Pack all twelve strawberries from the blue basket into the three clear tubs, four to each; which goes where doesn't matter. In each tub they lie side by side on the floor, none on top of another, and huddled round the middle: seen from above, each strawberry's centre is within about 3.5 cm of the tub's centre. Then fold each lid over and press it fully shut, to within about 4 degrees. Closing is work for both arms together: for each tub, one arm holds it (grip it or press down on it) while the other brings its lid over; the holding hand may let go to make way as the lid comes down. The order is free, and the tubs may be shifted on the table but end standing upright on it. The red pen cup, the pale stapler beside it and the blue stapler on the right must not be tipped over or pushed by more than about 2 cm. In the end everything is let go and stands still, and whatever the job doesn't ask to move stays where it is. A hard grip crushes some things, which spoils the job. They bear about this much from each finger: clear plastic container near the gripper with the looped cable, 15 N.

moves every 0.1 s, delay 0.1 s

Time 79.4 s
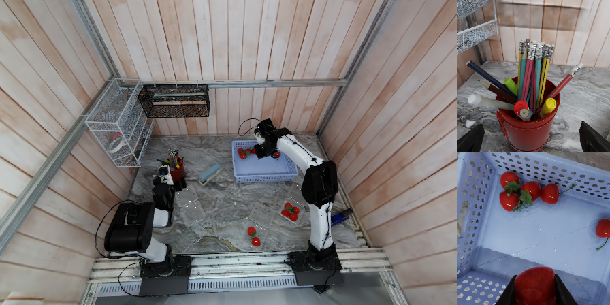C552 R541694401487592536594500534035 L430695374490518598599496511095

R492487428502509500500
R493497428502510501500
R494506428502510501500
R495517429502510501500
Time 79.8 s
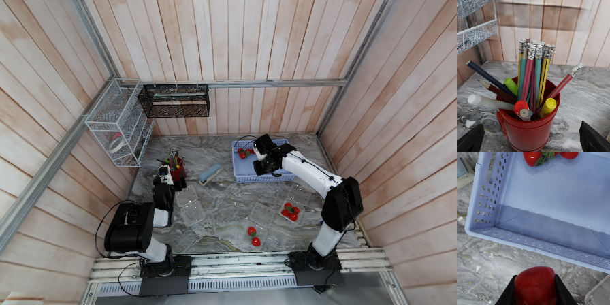C552 R538690370488593535595500532035 L430695374490518598599496511095

R495522431502510500500
R494524433503511501500
R494524434503512501500
R495522437503512501500
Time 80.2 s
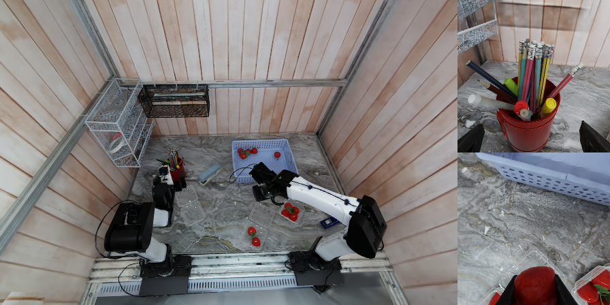C552 R536698343489593534595500531035 L430695374490518598599496511095

R497521440503513501500
R498519448504513501500
R500518454504513501500
R502513466504513501500
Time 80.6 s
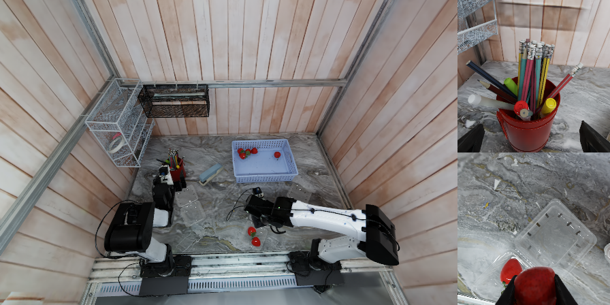C552 R534705320490593535596500529035 L430695374490518598599496511095

R503510474503513500500
R504506484503511500500
R505506490503509499500
R508505496503507497500
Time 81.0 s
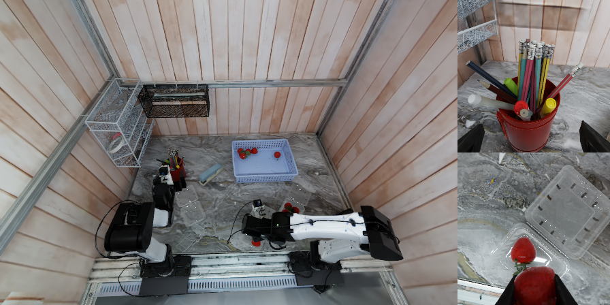C552 R532708310488593535597503523035 L430695374490518598599496511095

R508504501503506497500
R507502503503505496500
R507503503503503496500
R507502503503503495500
